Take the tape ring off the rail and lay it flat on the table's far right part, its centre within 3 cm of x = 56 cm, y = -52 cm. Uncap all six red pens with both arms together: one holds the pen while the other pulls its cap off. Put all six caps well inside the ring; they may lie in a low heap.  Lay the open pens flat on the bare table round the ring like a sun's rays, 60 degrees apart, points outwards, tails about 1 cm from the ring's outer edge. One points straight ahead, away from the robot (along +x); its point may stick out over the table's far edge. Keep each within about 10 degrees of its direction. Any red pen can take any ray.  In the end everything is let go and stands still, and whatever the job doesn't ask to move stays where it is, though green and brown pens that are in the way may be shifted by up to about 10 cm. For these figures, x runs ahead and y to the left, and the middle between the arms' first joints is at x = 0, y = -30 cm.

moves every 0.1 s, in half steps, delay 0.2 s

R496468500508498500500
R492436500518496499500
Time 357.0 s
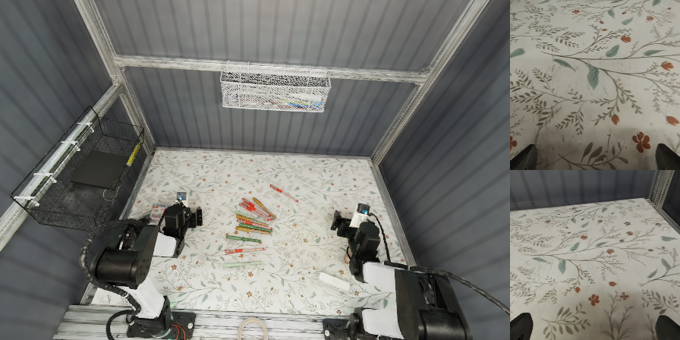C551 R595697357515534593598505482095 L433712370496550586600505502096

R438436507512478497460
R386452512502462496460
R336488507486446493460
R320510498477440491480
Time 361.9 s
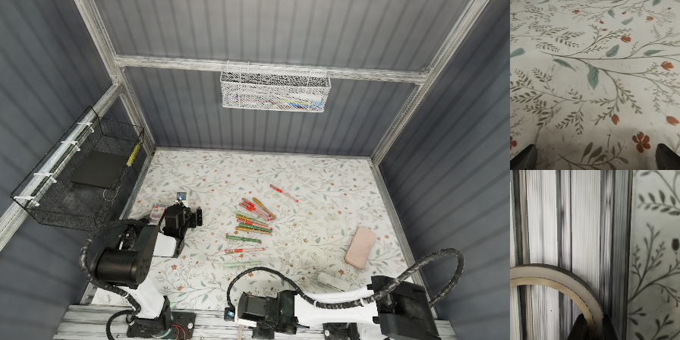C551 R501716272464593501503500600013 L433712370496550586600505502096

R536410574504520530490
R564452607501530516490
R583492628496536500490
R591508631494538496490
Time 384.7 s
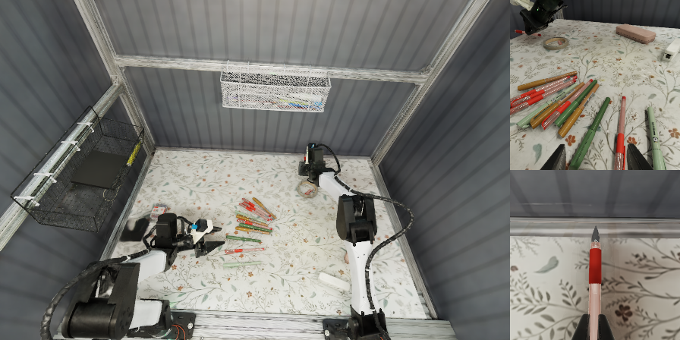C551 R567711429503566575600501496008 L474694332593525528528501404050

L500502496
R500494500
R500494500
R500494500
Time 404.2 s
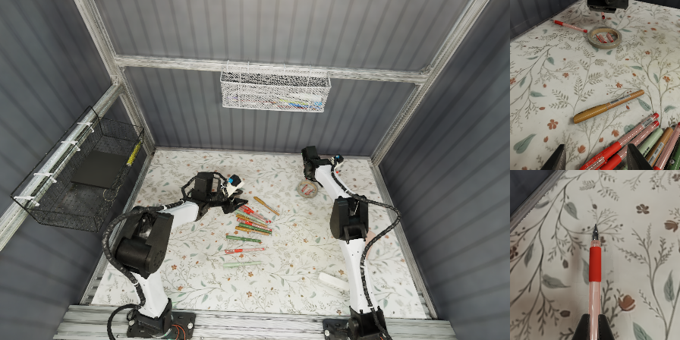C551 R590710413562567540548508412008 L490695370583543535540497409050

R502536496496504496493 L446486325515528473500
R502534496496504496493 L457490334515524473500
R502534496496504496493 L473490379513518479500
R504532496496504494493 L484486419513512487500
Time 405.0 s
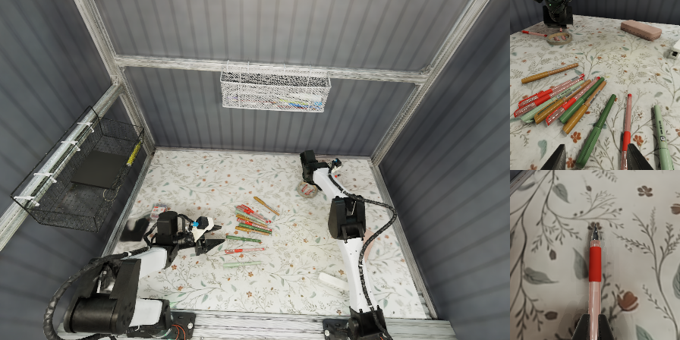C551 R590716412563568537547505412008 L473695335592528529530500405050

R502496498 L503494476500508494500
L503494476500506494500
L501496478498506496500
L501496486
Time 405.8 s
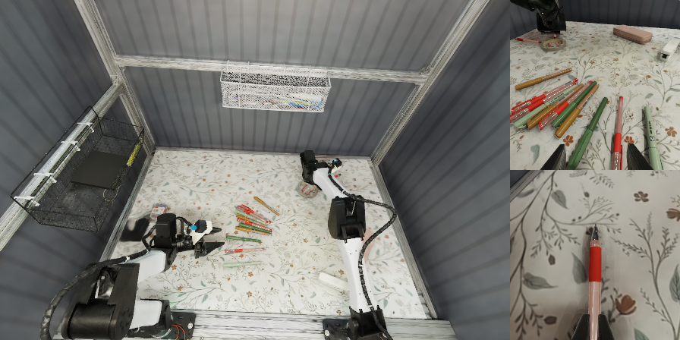C551 R591715412565566537545505411008 L474694332593525526527501404050

hold
hold
L500498504
L500498504
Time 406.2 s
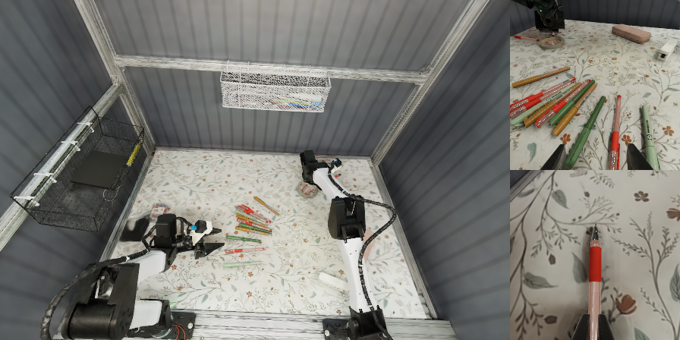C551 R591715412565566537546505411008 L474695331593525526527499404050

L500496504
L500498504
L500498504
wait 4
R500498502500500502515
R500498500500500502515
R500498502500500502512
hold
hold
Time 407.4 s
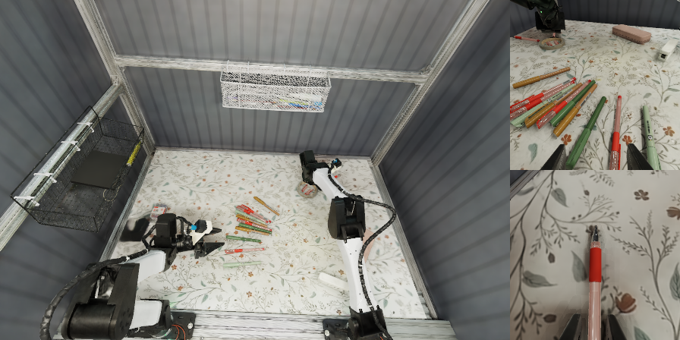C551 R590716412565567537546505411021 L474694331593525526527499404050

hold
hold
hold
R495458510510498503500
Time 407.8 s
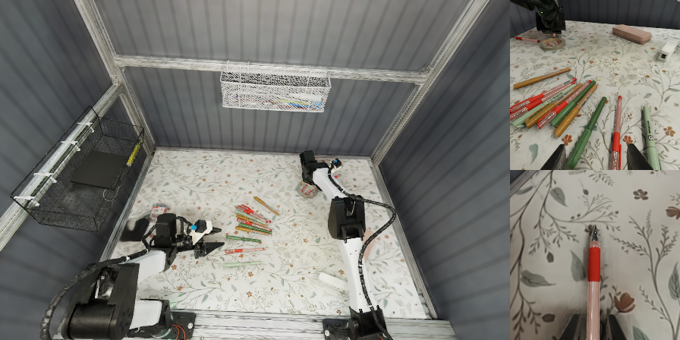C551 R591716412565567537546504411021 L474694331593525526527500404050

R491420519516496505500
R463398526517480509500
R436374534519462515500
R384372534513426517500
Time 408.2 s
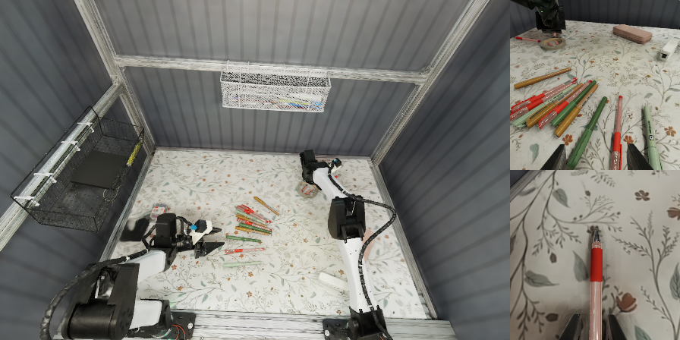C551 R590714412564567538546506412021 L474694332593525526527500404050

R339392529505394516500
R306432509499370510518
R287464492498358504518
R288480464504354498510
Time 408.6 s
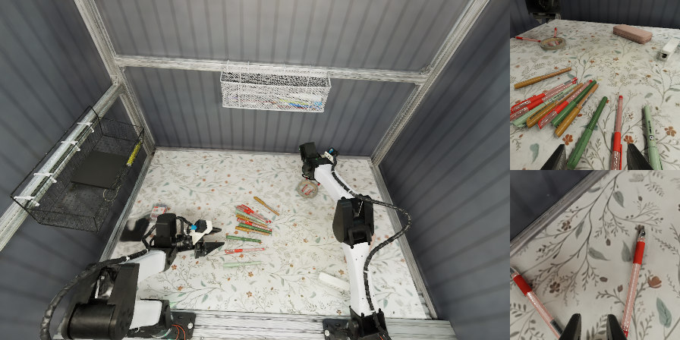C551 R575701414542571556572511431025 L474694332593525526527500404050

R289474447512352497500
R300456427526354497500
R307438416538354500500
R322432396548356501500
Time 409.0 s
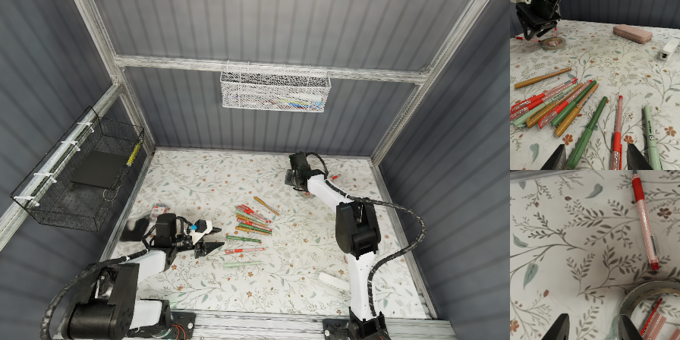C551 R546706405499578562599509491039 L474694332593525526527500404050

R333432381554360505500
R359448368554372507500
R378460360553382509500
R424496396532418504500
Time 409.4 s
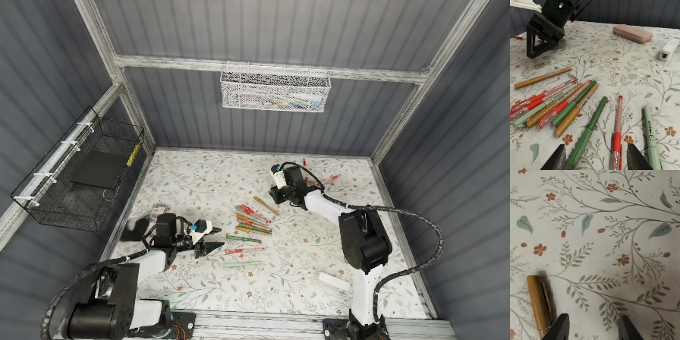C551 R522705386458573555583506556039 L474694332593525526527500404050

R462528434514452499500
R482516473510476499500
R491506486508486502500
R489502491506490504500
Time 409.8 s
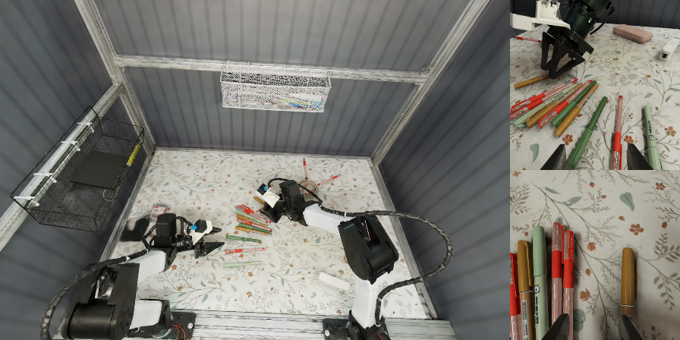C551 R512709370441569541557499582039 L474694332593525526527500404050

R489502491504490504500
R489502491504492506500
R489502491502492506500
R491502490502494504500
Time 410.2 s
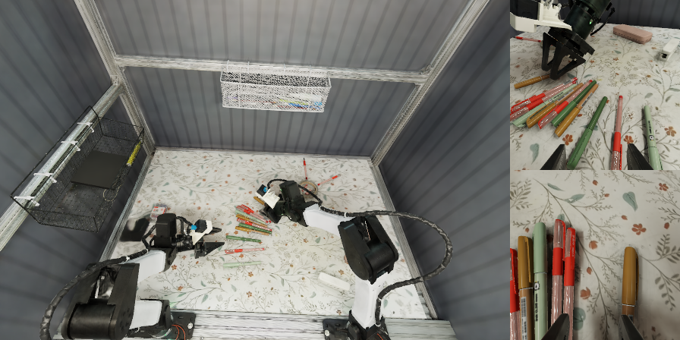C551 R512709370440569541555497584039 L474694332593525526527500404050

R492498496502496504500
R494498498
hold
hold
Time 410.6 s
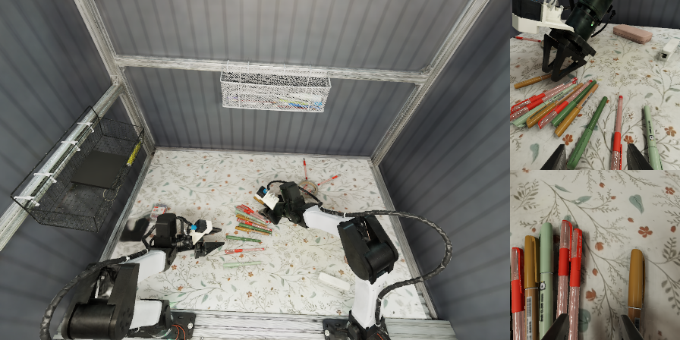C551 R511709369438567541553497585039 L474694332593525526527500404050

R502504498
R502504498
hold
hold
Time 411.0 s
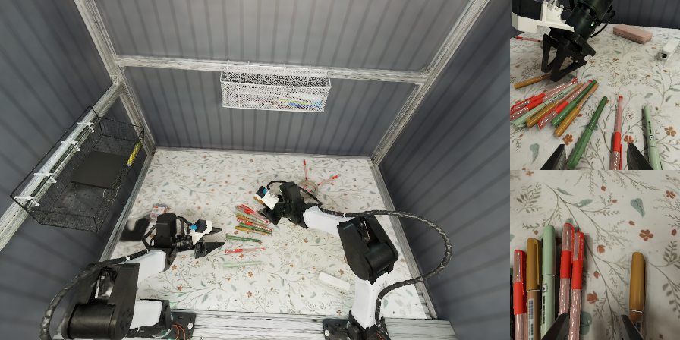C551 R511709369437567541552497585039 L474694332593525526527500404050

hold
R502512498496500498500
R504524498494500496500
R504532496492500494500
R504536494492500494500
R504534494492500494500
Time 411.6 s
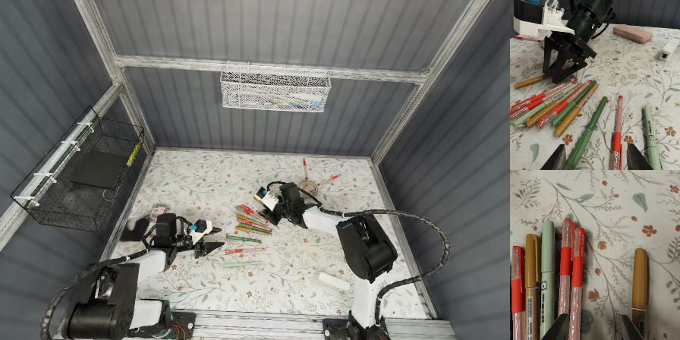C551 R511711368438568539552498585039 L474694332593525526527500404050

R506536494492500494500
R506536494492500494500
R504530494492500496500
R506528494492500494491
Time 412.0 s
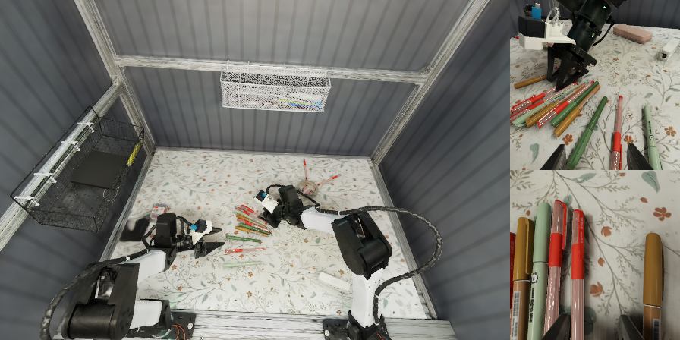C551 R511716368439570537552500585039 L474694332593525526527500404050

R508528492492502494491
R510528493492502492495
R512528493492502492500
R512528493492502492500
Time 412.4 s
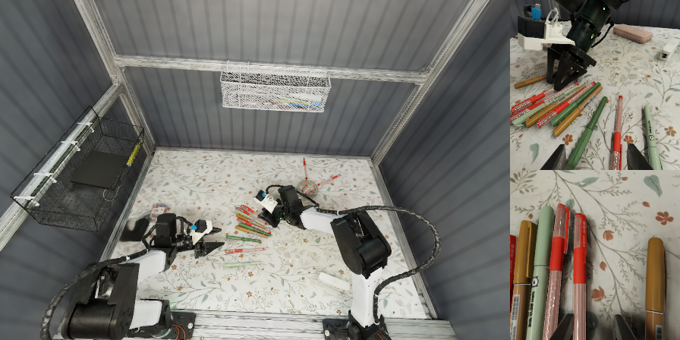C551 R511716368437569537551501586031 L474694332593525526527500404050

R512528491492502492500
R512530491492502492491
R512532491489502491491
R513538489489502491486
R515544489487504489490
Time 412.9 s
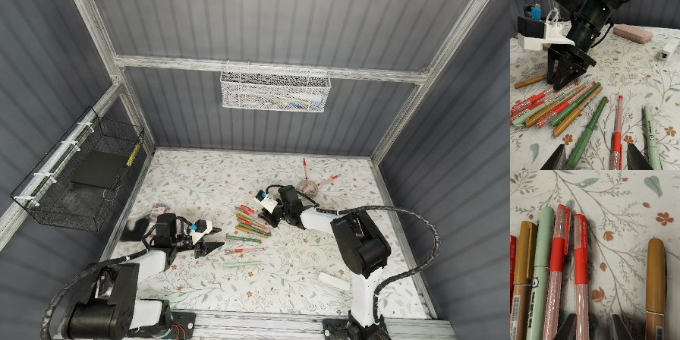C551 R510716368437568537551501586025 L474694332593525526527500404050

R517542489487504489481
R517542487487504489486
R519542487487504487492
R519542487487504487493
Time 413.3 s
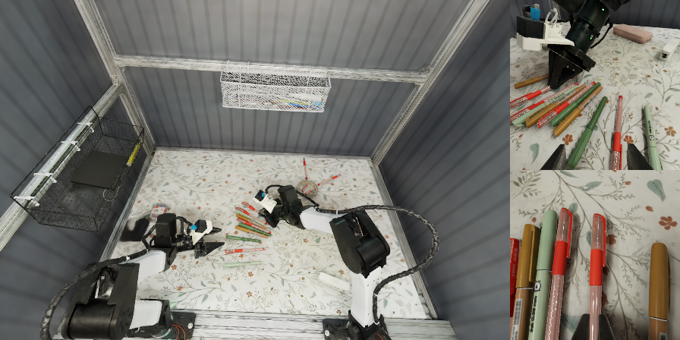C551 R509716368436568536550501587008 L474694332593525526527500404050

R519542487487504487493
R519542487487506487493
R519542487487504487493
R519498489495500490493
R519454489504496492493
R536432468505470486493 L498494504504498500500
R551410451509446481493 L496490508506496498500
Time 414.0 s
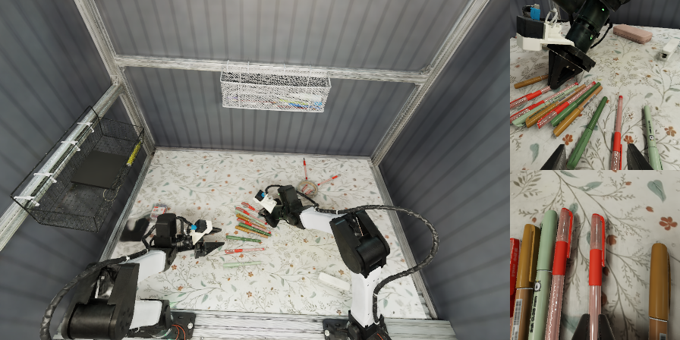C551 R510716368436568536550501587008 L474694332593525526527500404050

R561404441507428488493 L520482539512498495500
R567410434502418494493 L542478568516498493500
R565430414490418505493 L575482584515502487500
R564444396481418513493 L591476591519502481500
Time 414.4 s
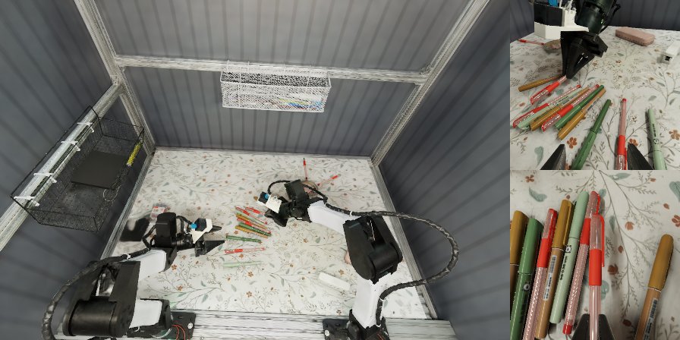C551 R517708362436574522529496596008 L475694334593524527527500404050

R560448417485434519493 L604482578517502477500
R555448447491450523493 L610484564515502475500
R534460464495468518493 L603488546511500481500
R514466471495480514493 L592492533507496486500
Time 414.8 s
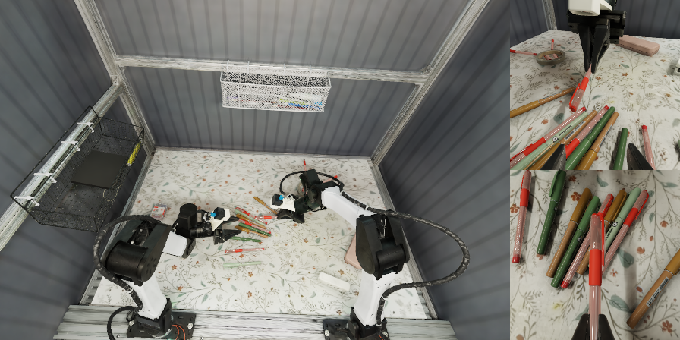C551 R527701355431572497495499600008 L491697345596518521521499402050

R501474476495488510493 L583492519506498492500
R495476480494492508493 L581496510502502496500
R495478488496496508493 L550496507
R495478490496496506493 L520498507
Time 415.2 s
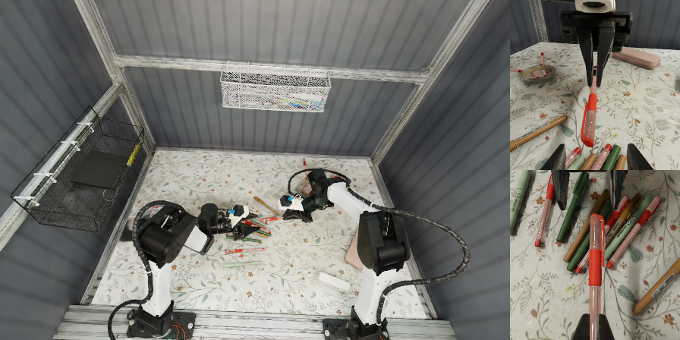C551 R531699353429569491486499599008 L508698348598512516516500401050

R496480494496498506493 L498508508498494500500
R498486496 L494510508498494500500
R500494496 L494510508
L494504508
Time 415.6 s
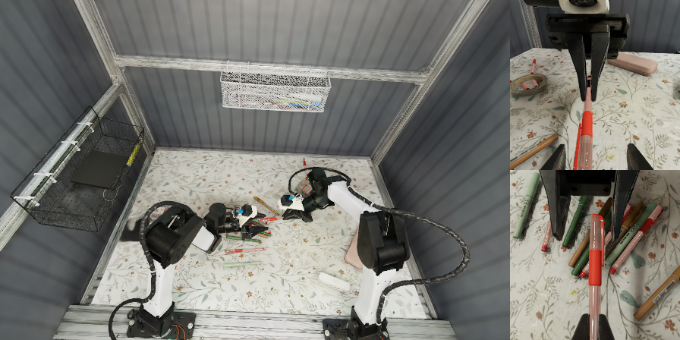C551 R531697352427567488484499599008 L514697348598510514514500401050

L494500506
L494500504
L496500502
hold
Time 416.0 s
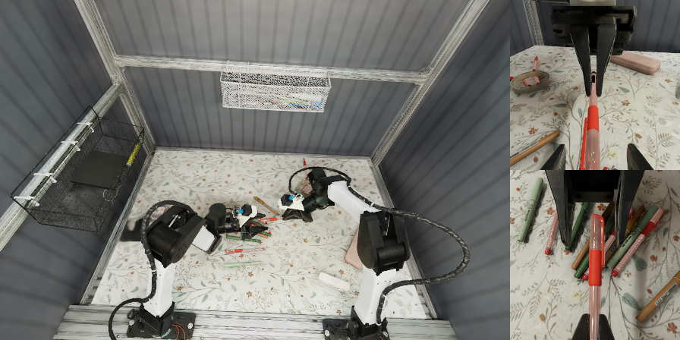C551 R531696352426566487483500599008 L513698348598511515515500401050

L498504498
L498504498
L500504498
L500504498
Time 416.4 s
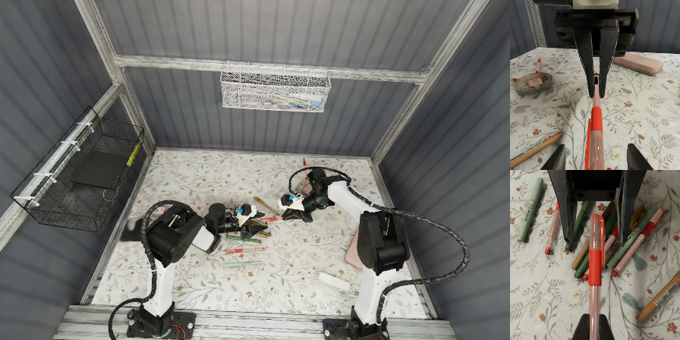C551 R531696352426566487483500599008 L513698349598510516516501401050

L500502498
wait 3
L500500498500500502460
L500500498500500502460
L500500498500500502469
L502500498500502500488
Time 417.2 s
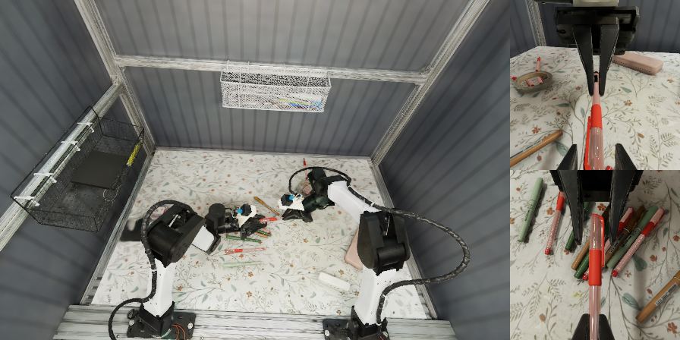C551 R531696352426566487483500599008 L513698349598510516517500401022

L502500498500502500489
L502500498500502500489
L502498498500502500489
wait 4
R539506510502504492493 L484498499500500500490
R577514520501506486493 L468498500
R607518524501508482493 L458498496
R632524531501510476493 L448500497
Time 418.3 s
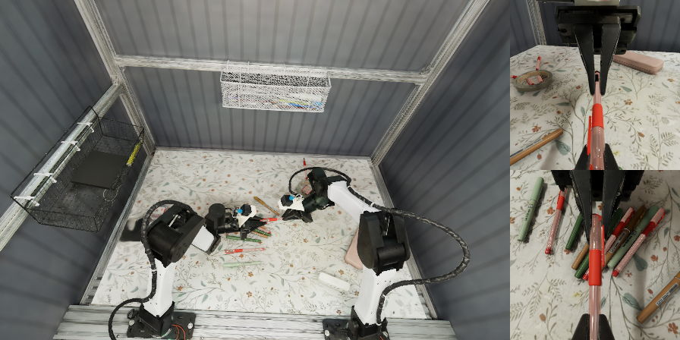C551 R531697352426566487483500599008 L513698349598511516516500401012

R623524523501506476493 L458494496
R599528507497500478493 L469484492
R582508506497524488493 L482482493508500498490
R583488517502552498493 L488482497508500498490
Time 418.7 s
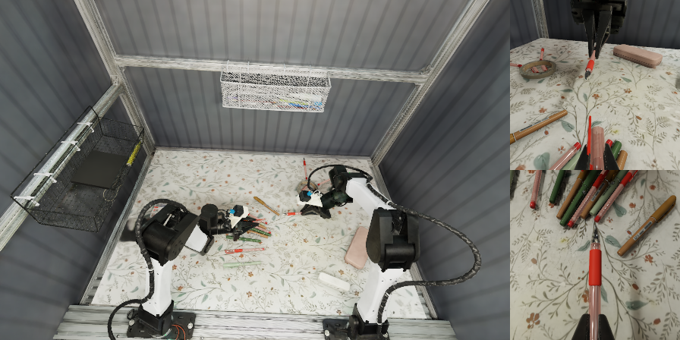C551 R551698358432573497493498600008 L505700348598513517517497402012

R578470506504576508493 L507496520500494502490
R570450502513590515493 L520510539492488504490
R547456471511582517493 L545514584488480509490
R531470450507572522493 L565520619485472513490
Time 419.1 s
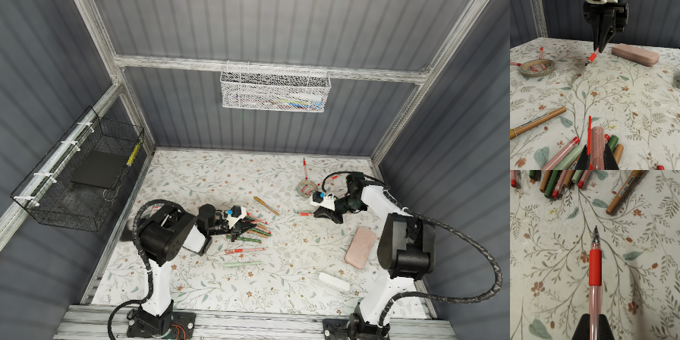C551 R564699356434574513519500598008 L504700348598513517518497402012

R514482469503546518493 L586526642481466515490
R506486496503526514493 L592534649479460517490
R503484522506512508493 L600536649477456519490
R499490516504506506493 L604536645477454521490
